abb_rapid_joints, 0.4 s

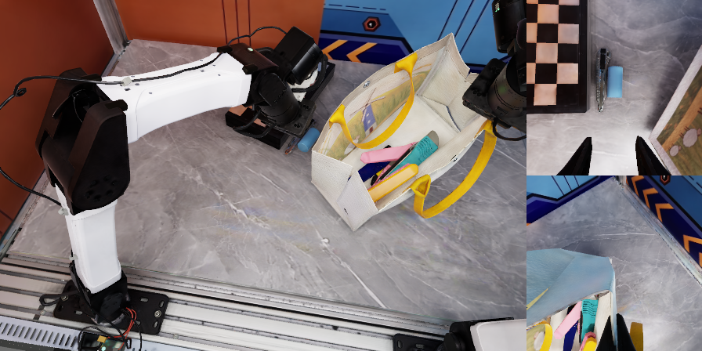R joints 13 82 92 -71 24 42, 332 -299 281, 53 -31 -79, -55 -83 -5, 4. L joints -38 109 92 -43 -4 -16, 380 19 142, 44 -24 -86, -38 -92 6, 42. Camera -120 3 687, 55 9 -83, 16 -99 0
T_ROB_R: MoveAbsJ [13.4,82.0,91.5,-70.8,24.3,41.7], vmax, fine, tool0;
T_ROB_R: g_MoveTo 3.8;
T_ROB_L: MoveAbsJ [-38.3,109.1,92.4,-43.5,-4.4,-16.2], vmax, fine, tool0;
T_ROB_L: g_MoveTo 41.7;

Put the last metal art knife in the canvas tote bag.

T_ROB_R: g_MoveTo 0.0;
T_ROB_L: MoveAbsJ [-38.1,112.5,87.5,-36.0,-7.5,-15.4], vmax, fine, tool0;
T_ROB_L: g_MoveTo 42.1;
